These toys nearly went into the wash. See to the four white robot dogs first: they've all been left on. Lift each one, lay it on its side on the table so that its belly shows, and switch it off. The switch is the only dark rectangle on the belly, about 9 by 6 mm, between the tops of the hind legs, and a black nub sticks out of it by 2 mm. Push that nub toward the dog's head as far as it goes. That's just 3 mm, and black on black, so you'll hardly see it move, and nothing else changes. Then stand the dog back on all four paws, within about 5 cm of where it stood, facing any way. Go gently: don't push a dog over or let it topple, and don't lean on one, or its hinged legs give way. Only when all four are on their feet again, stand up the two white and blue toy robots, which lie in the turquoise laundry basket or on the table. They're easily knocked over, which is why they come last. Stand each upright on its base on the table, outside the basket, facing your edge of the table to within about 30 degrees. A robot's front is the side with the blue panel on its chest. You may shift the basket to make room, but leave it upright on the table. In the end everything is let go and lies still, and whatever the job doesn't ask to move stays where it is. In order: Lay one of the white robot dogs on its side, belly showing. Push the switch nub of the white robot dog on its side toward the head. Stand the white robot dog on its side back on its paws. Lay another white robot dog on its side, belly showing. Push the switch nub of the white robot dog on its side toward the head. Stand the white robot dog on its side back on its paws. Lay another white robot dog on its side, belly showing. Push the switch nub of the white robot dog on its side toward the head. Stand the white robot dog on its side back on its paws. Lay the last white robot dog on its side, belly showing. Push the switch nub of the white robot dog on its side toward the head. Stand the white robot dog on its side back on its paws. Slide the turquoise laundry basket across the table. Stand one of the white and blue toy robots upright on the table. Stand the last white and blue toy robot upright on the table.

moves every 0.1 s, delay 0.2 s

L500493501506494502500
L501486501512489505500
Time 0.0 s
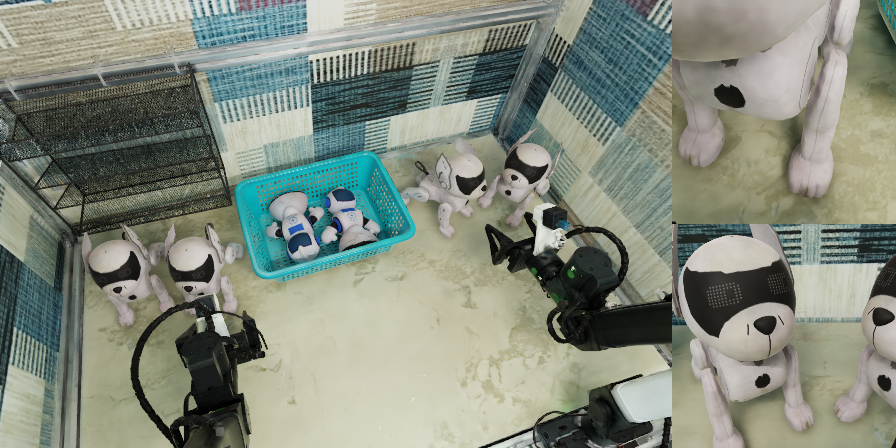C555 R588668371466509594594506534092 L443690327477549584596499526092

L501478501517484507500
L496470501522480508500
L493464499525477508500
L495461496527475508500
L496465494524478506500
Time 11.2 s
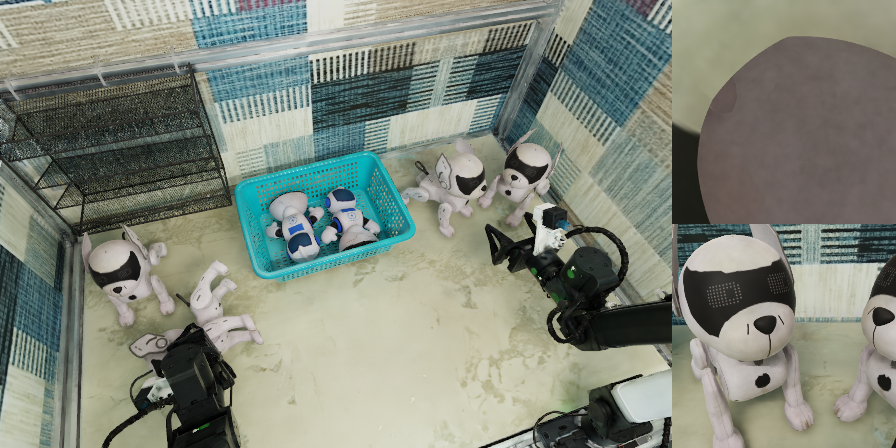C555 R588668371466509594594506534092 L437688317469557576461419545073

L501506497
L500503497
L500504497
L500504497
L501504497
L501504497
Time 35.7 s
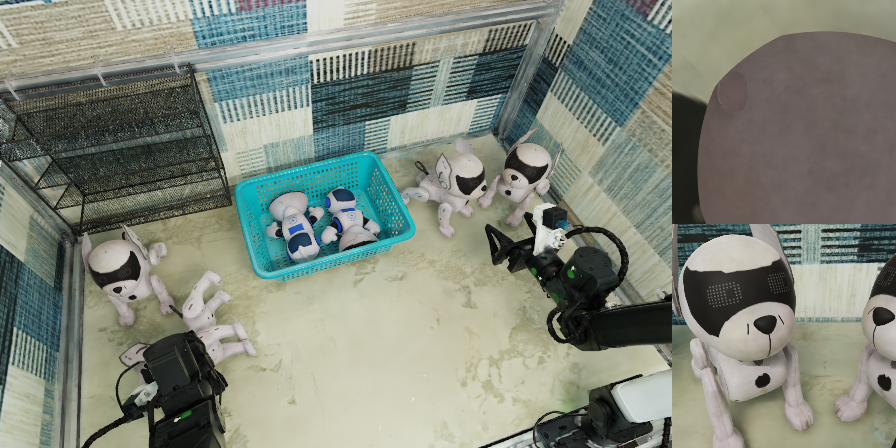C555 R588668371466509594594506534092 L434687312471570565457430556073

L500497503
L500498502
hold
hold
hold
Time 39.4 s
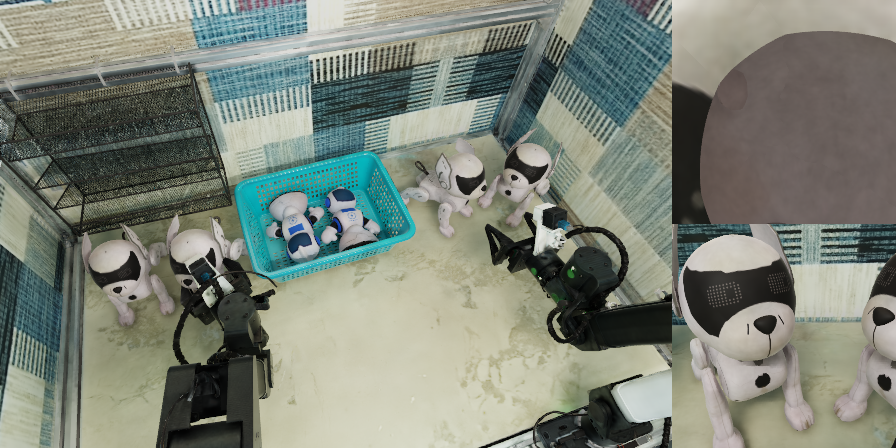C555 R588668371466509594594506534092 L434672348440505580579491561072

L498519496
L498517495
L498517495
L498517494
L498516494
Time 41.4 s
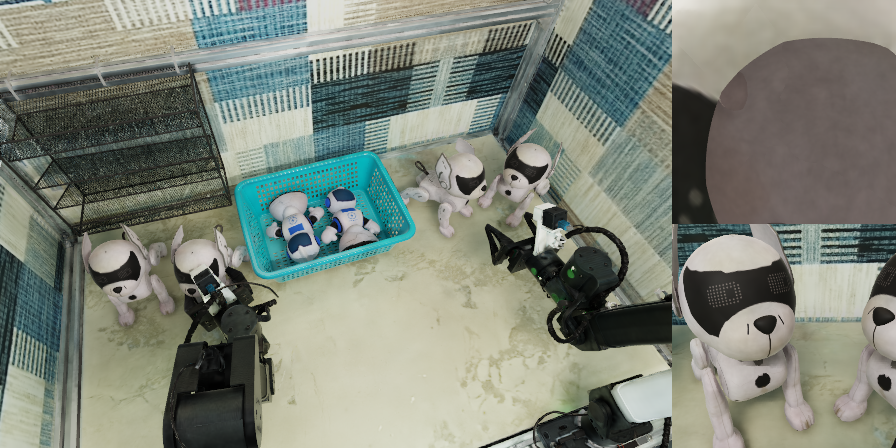C555 R588668371466509594594506534092 L433678347440502580579491560077

L505508493494500499506
L509510487493500499500
L516507475494499499500
L522503468496498499500
L518500476497498500500
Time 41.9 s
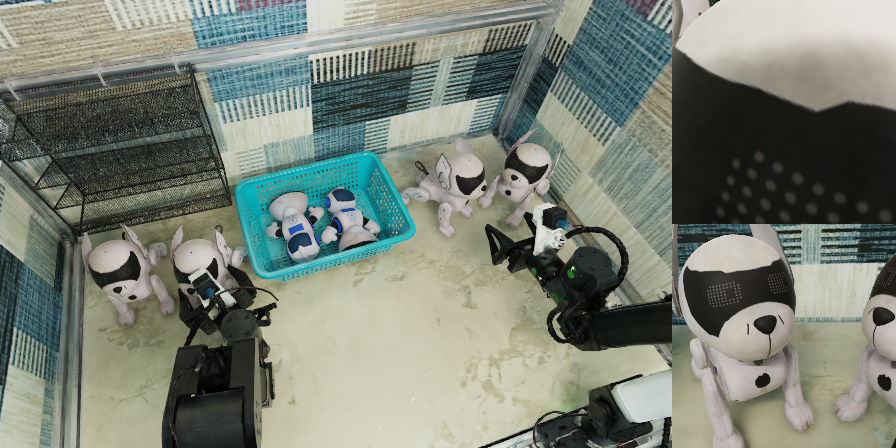C555 R588668371466509594594506534092 L434679344440503580579490560091

L519499476498500500500
L521501474497503500500
L516503477496502500500
L504502476495504500500
L489502472493505500500
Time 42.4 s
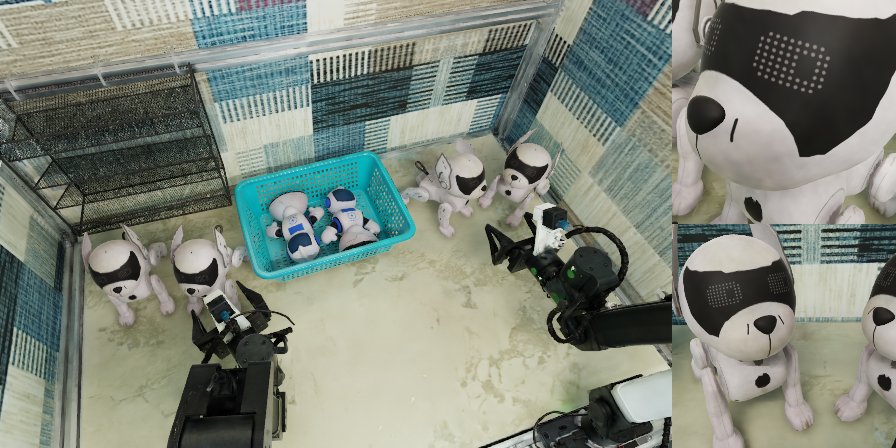C555 R588668371466509594594506534092 L443680333442507581581493558091

L486505470492506500500
L480505475491505500500
L479509480490505500500
L474512478487504499500
L482514483488504499500
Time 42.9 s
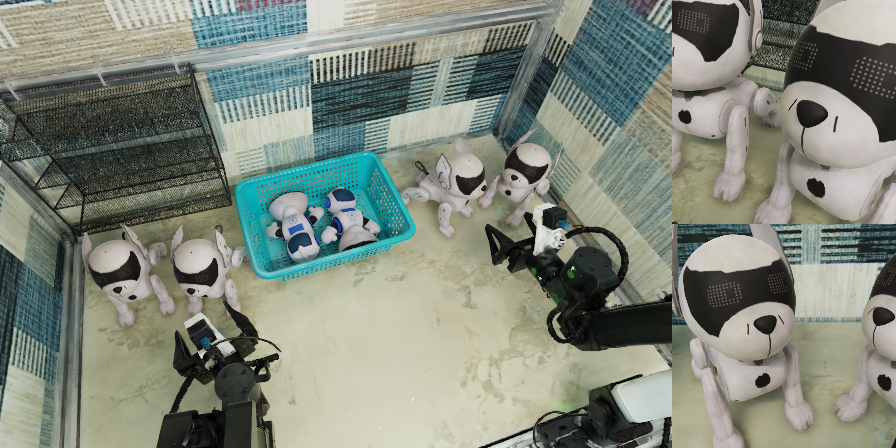C555 R588668371466509594594506534092 L437676322444508582582492557091

L482511492489504499500
L482511499489504498500
L479508502489503498500
L480501505492502499500
L485501506493503500500
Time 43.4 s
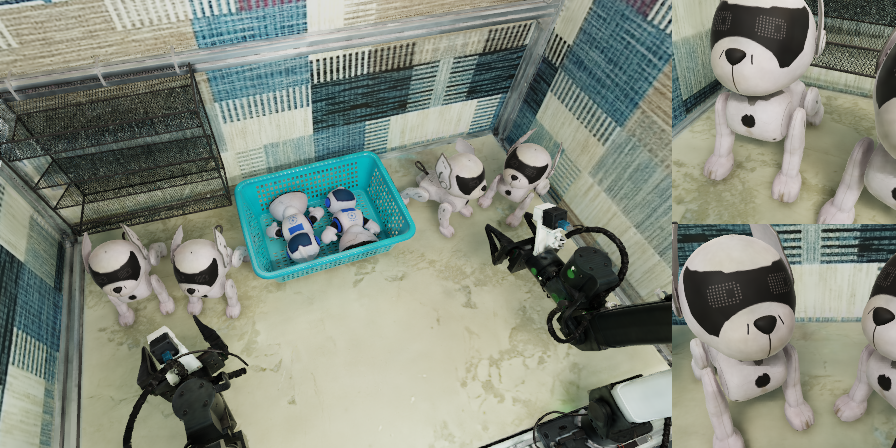C555 R588668371466509594594506534092 L425675315442513581581494559091

L491506505493503499500
L493506506493502499500
L494503509494502499500
L493501510495502500500
L492501509495502500500
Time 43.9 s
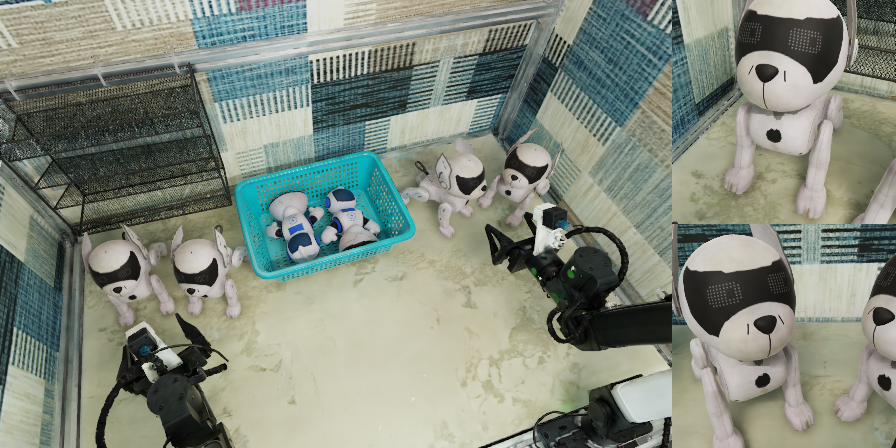C555 R588668371466509594594506534092 L418674316442516580581495559091

L493502508495501500500
L493504508495501500500
L494505507495501499500
L495507505495501499500
L497509504494501499500
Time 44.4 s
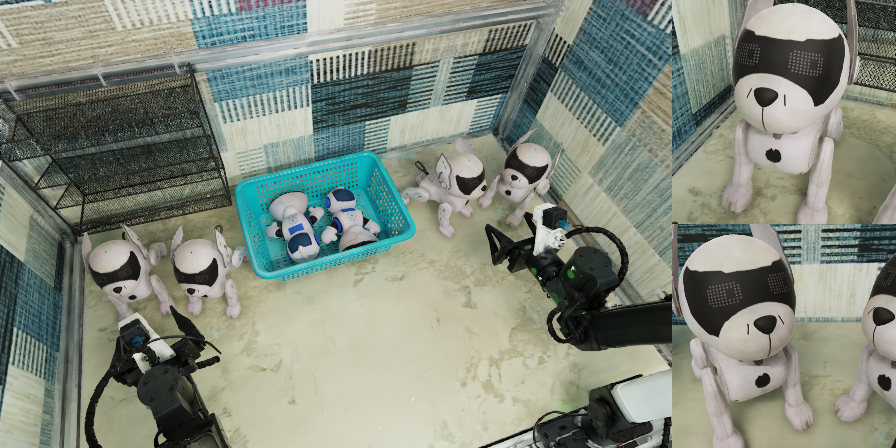C555 R588668371466509594594506534092 L416671319443515581581496558091

L499510504494501499500
L499509504495501499500
L499508504495501500500
L499508504495501500500
L499507503496501500500
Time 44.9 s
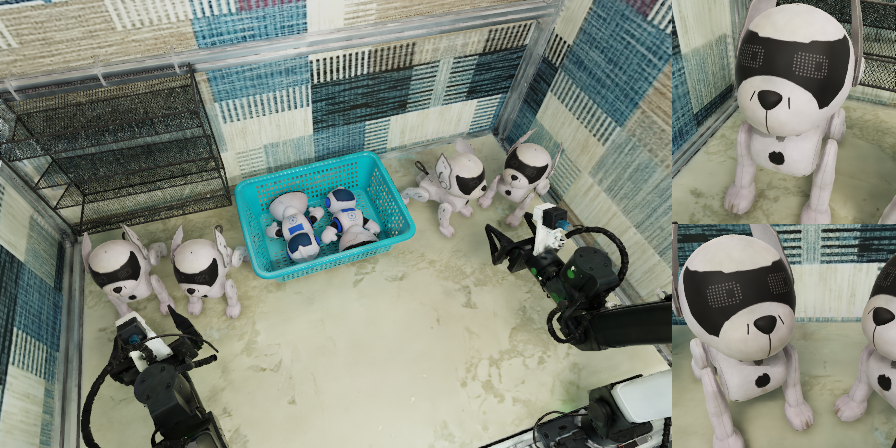C555 R588668371466509594594506534092 L415672319443516581581496558091

L500506502497500499500
L500504500
hold
hold
hold
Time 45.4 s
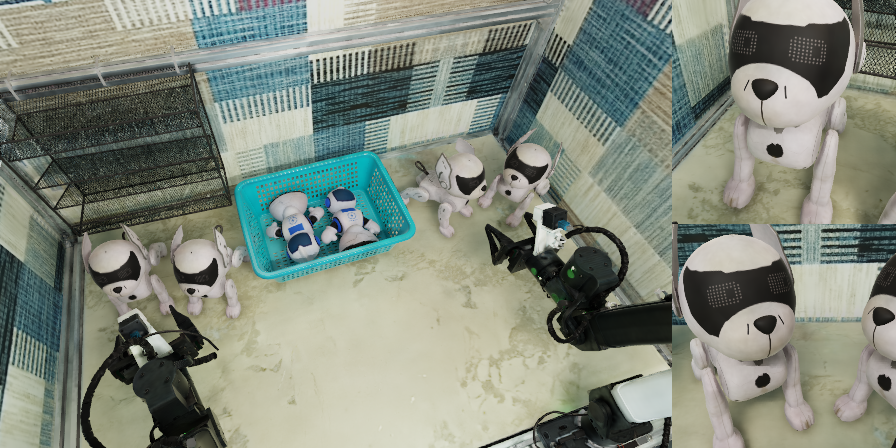C555 R588668371466509594594506534092 L415674320444519581582498557091

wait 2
L491501513
L483504524
L484503522
L483502522
L480500524
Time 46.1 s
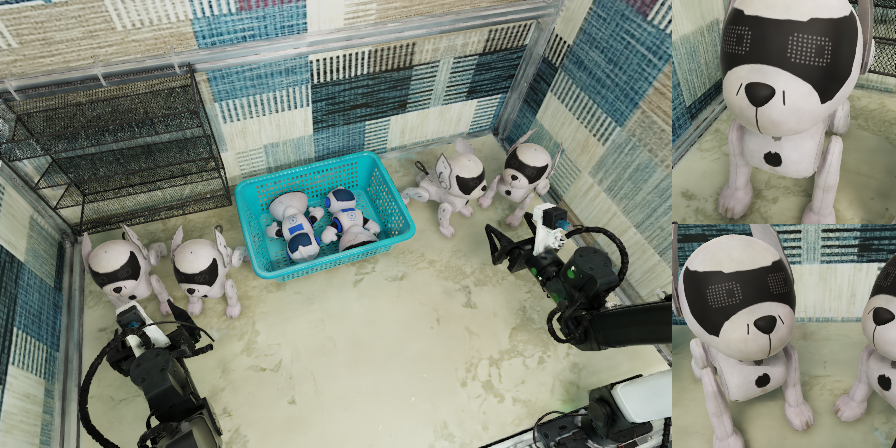C555 R588668371466509594594506534092 L412676324444521580582498557091

L481499521
L479500523502500502500
L478500525
L482498521
L484500517
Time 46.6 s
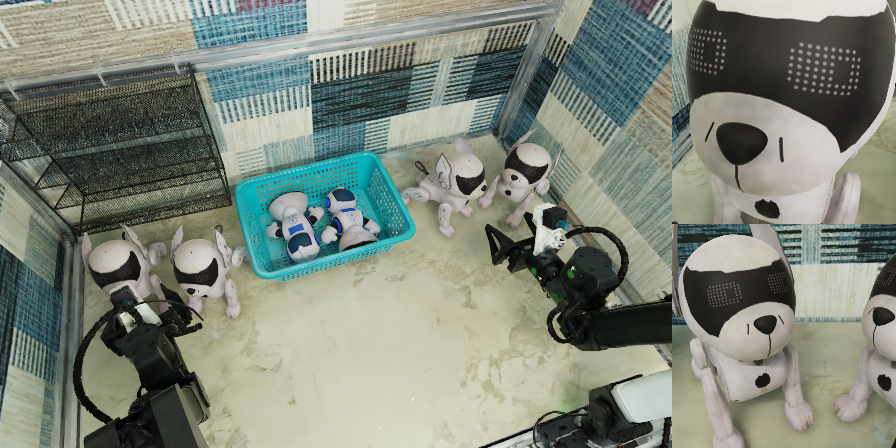C555 R588668371466509594594506534092 L405678334444522580582498557091

L486502514
L486503514
L488505511
L493505504
L495504501
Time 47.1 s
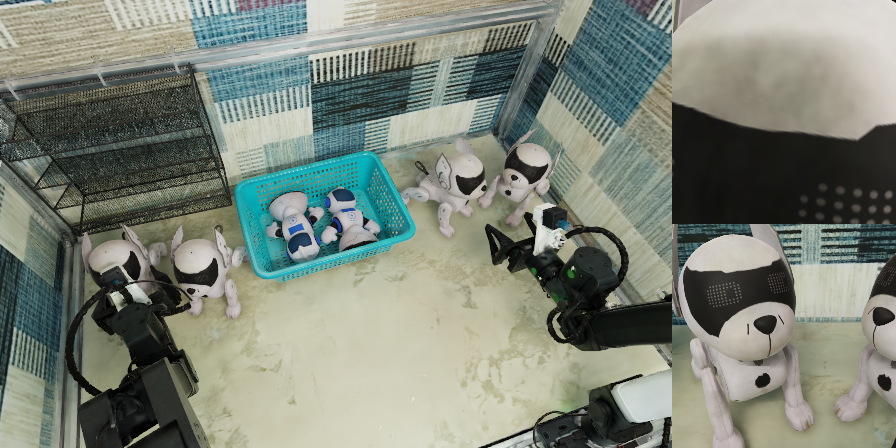C555 R588668371466509594594506534092 L399678343444519581582498557091

L497503499
L497503499
L497503499499499499496
L497503499
L497503499499500499480
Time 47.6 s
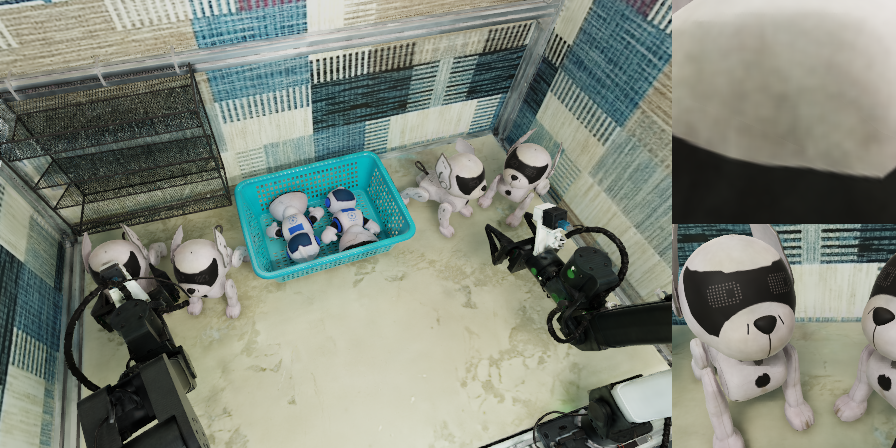C555 R588668371466509594594506534092 L398679344444519581582498557090

L498502500500500500482
L499501500500500500460
L500501501500500500460
L500493499500499500460
L501485498500499500460
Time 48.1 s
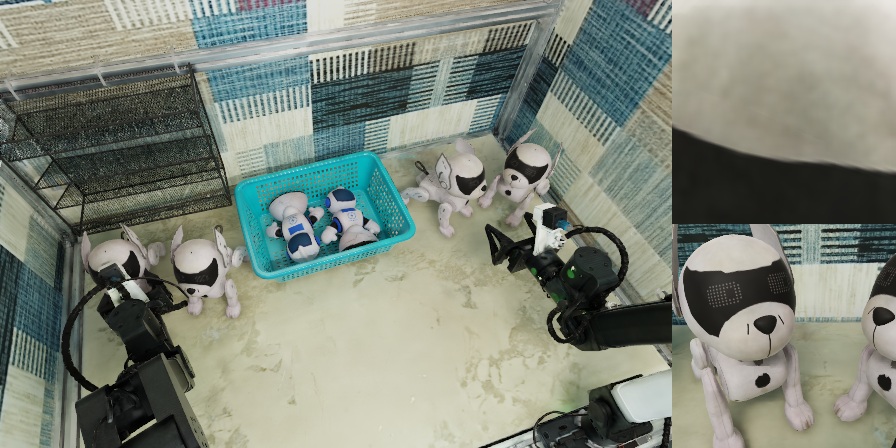C555 R588668371466509594594506534092 L397679344445520581582498557066

L501477498500499500460
L500470499
L500471499
L500473500503499502490
L500474500504500503490
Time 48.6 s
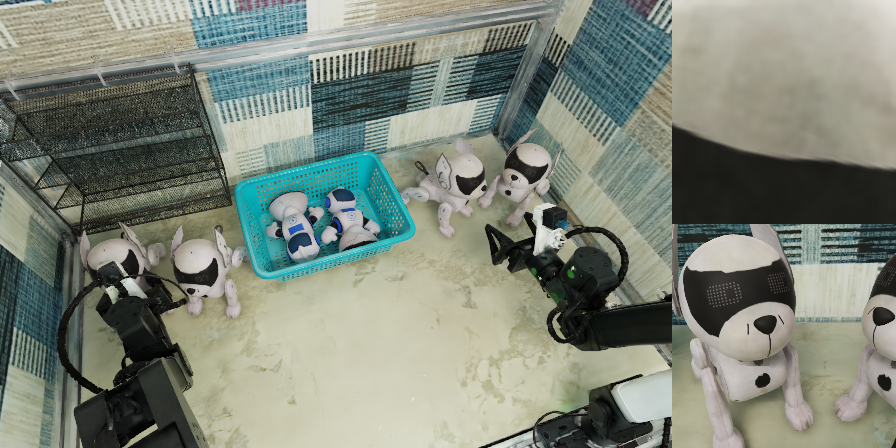C555 R588668371466509594594506534092 L398678344445524580582498557066

L500474500505499504490
L500474500505499504490
L500474500505499503490
L499475500505499504490
L499476501506500504490
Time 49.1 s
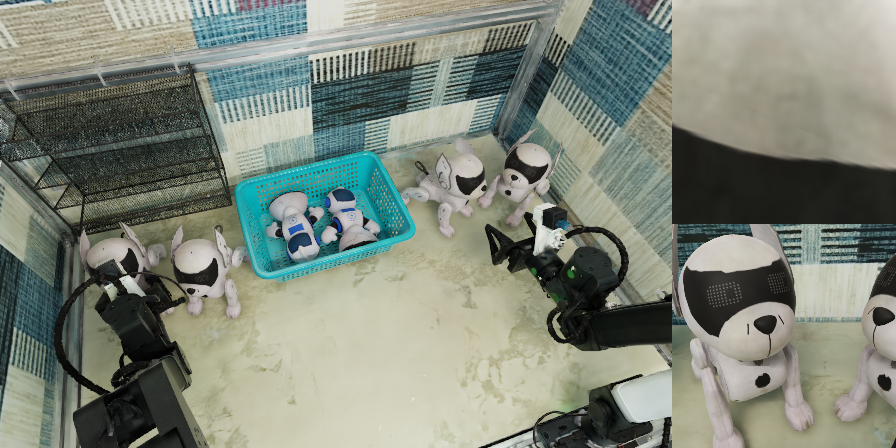C555 R588668371466509594594506534092 L398678343445525580582498557066

L499478502506500504490
L499480502506500504490
L499483503506500504490
L499487502505500503490
L499490502504500502490
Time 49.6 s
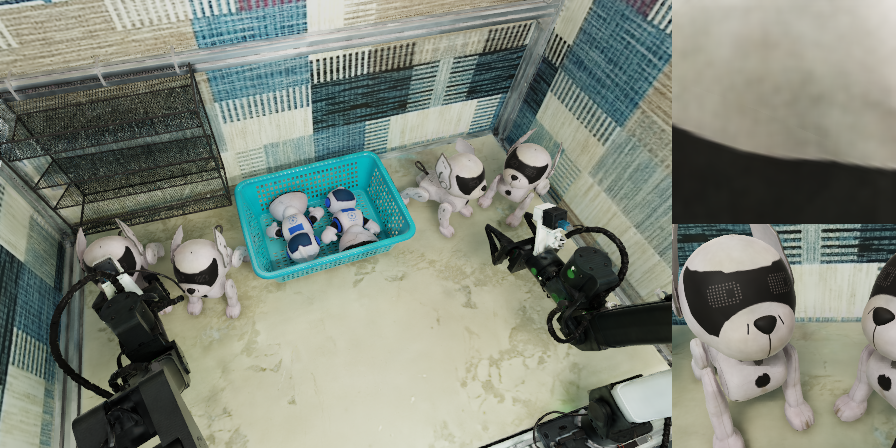C555 R588668371466509594594506534092 L398675343445524580582498557066

L499494501
L500497501
L500498501
hold
hold
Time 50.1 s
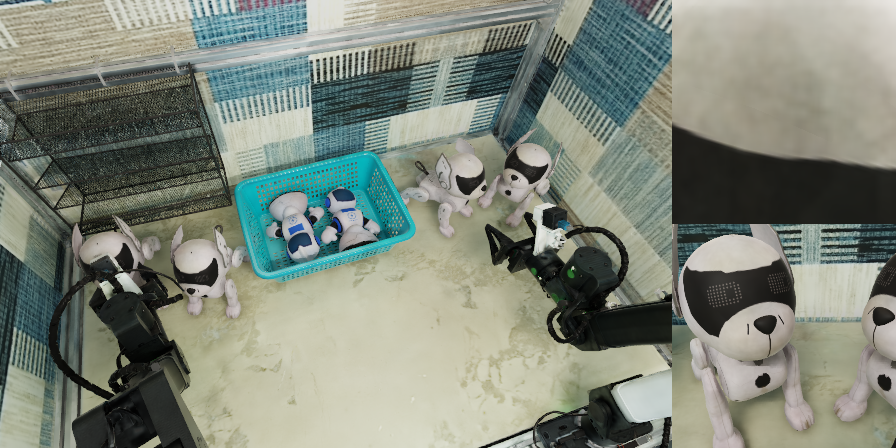C555 R588668371466509594594506534092 L397672343444520580582498557066

hold
L505487497500501501490
L509475493499502501490
L518456485500503502490
L525449479499505501490
L532452476498507498490
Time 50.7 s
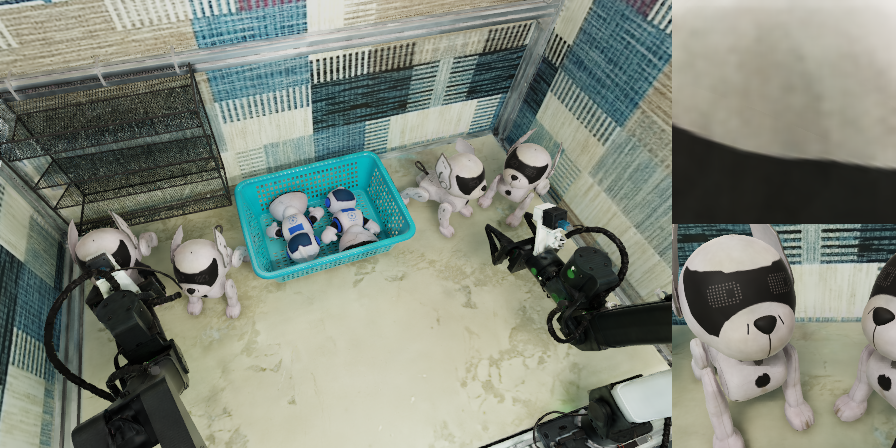C555 R588668371466509594594506534092 L398665343444517581582498557066

L536463477497508495490
L541476480497511489490
L544485483498513484490
L545493488499515479490
L544496493500516476490
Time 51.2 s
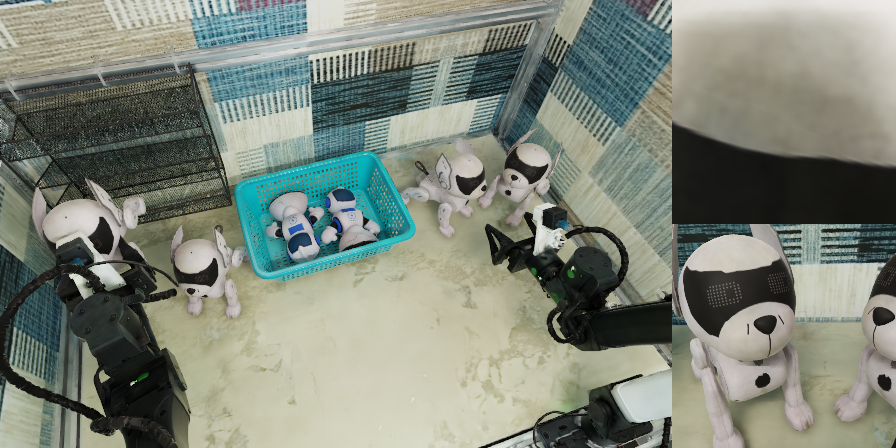C555 R588668371466509594594506534092 L409631333448502585585495552066

L544502500501516474490
L544503504501517474490
L533505506500513479490
L535505507500514479490
L539505507500515479490
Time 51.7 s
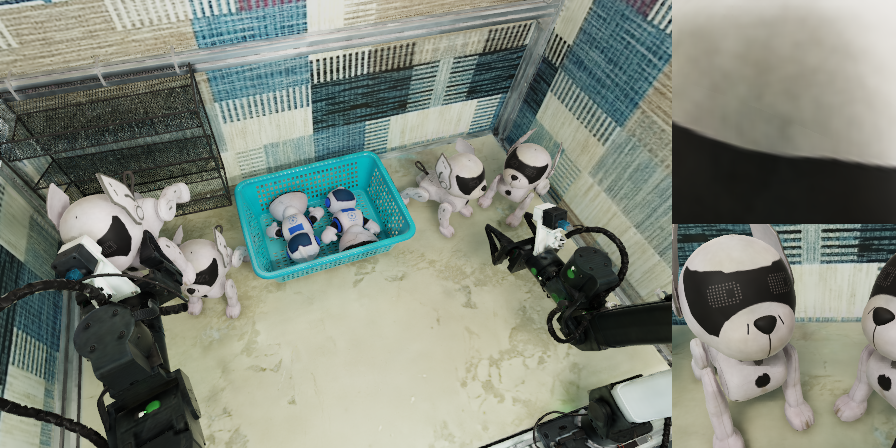C555 R588668371466509594594506534092 L426622329464503593589472535065

L533506507500513482490
L537511507499514483490
L539517508498514483490
L538523508497514484490
L540533507495515484490
